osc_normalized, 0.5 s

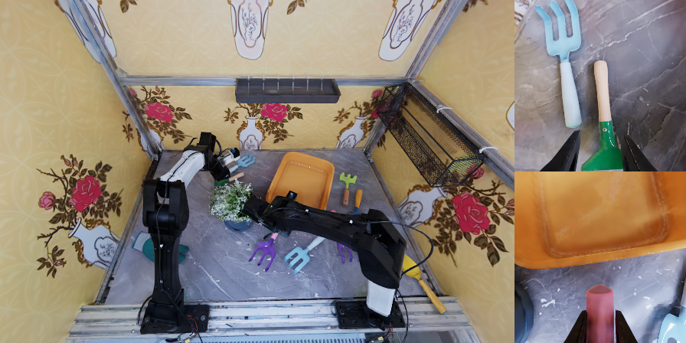R 281 -44 91, 43 -25 -87, -53 -85 -2, 24. L 525 184 88, 34 -34 -88, -83 -55 -11, 36. Camera -60 56 796, 64 -2 -77, -2 -100 0

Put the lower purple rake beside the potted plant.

[-0.018, 0.032, -0.309, 0.004, 0.006, -0.003, 0.73, 0.000, 0.000, 0.000, 0.000, 0.000, 0.000, 0.18]
